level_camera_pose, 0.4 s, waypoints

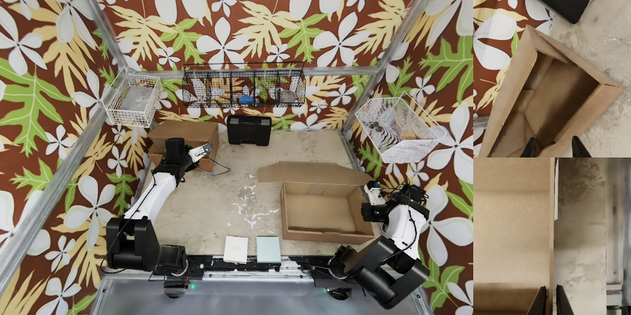R 488 771 282, 3 93 36, 100 -1 -7, 11. L -217 674 526, 11 60 79, 42 70 -58, 33. Camera 878, -3 80 59, 100 4 0
R622693321503593536600499493011 L446668381511560579542570442033

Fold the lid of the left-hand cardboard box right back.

R622679315504591540599500488024 L431667392533542585504589454034
